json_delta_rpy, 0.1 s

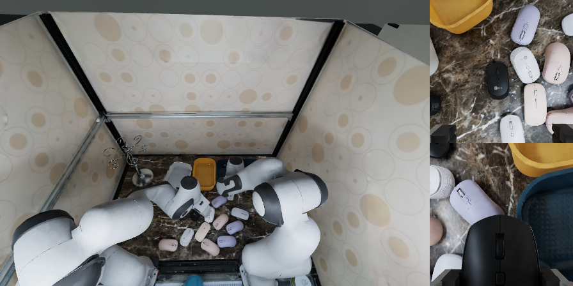R 405 -194 119, -7 0 -100, 98 -19 -7, 58. L 261 30 202, 2 0 -100, -59 -81 -1, 78. Camera -91 -49 1128, 66 -4 -75, -3 -100 3

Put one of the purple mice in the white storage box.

{"right": {"position": {"x": 6.2, "y": -11.2, "z": -0.2}, "rotation": {"roll": 0.0, "pitch": 0.2, "yaw": 0.7}, "grip": 0.23}, "left": {"position": {"x": -2.5, "y": -11.6, "z": -5.4}, "rotation": {"roll": 0.0, "pitch": -0.2, "yaw": -1.3}}}
